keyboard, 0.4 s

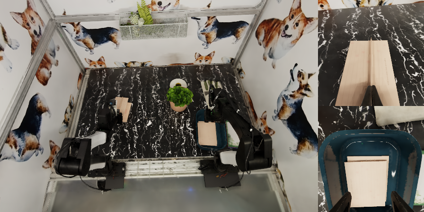R 277 876 432, 3 98 17, 100 -2 -8, 58. L -275 905 514, 12 51 85, 99 0 -13, 2. Camera 983, -2 86 52, 100 3 0

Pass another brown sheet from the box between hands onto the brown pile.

R> a8 f27 w17 i4 q1 j1 L> d1 f1 w9 i5 x2
